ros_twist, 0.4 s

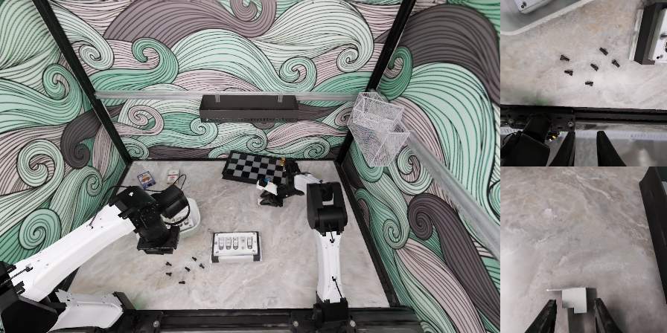R 465 -131 30, 9 77 -63, 99 -12 -1, 35. L 156 177 200, 0 1 -100, 4 -100 -1, 20. Camera -123 -65 854, 69 -1 -72, 0 -100 1

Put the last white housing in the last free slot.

right_twist: {linear: {x: 0.000, y: 0.001, z: -0.019}, angular: {x: 0.00, y: -0.04, z: 0.02}}
right_gripper: {position: 0.036}
left_twist: {linear: {x: 0.000, y: 0.000, z: 0.000}, angular: {x: 0.00, y: 0.00, z: 0.00}}
left_gripper: {position: 0.020}
